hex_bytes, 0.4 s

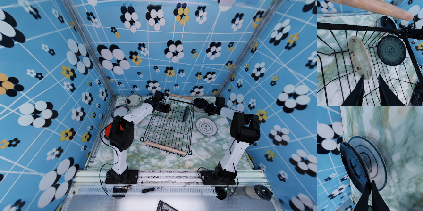R 434 745 571, -16 74 65, 17 67 -72, 5. L 79 639 487, 61 71 35, 76 -42 -50, 30. Camera 798, 0 77 64, 100 0 0

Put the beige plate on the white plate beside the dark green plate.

7D48688847C380C853FFF8217FD907827803842AB2
